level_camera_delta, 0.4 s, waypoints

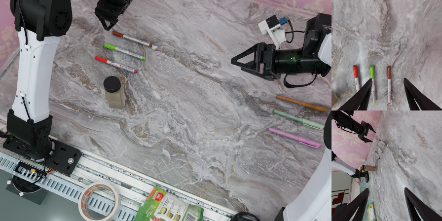R 196 586 417, -83 48 28, 55 79 27, 72. L -164 634 618, -28 96 6, 38 5 92, 63. Camera 703, 0 90 44, 100 0 0

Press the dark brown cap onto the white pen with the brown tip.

R500499500501500500501 L500482503504501499501
